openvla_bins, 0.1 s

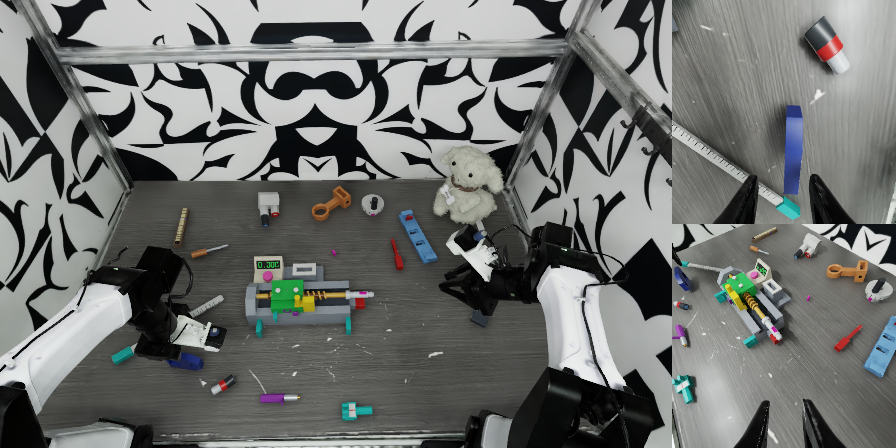R 213 110 758, -69 8 72, 56 -57 60, 23. L -314 245 799, 3 62 79, -13 78 -61, 34. Camera 861, 0 -64 -77

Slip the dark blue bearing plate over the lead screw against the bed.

130 131 128 130 131 131 66 128 128 128 128 128 128 96
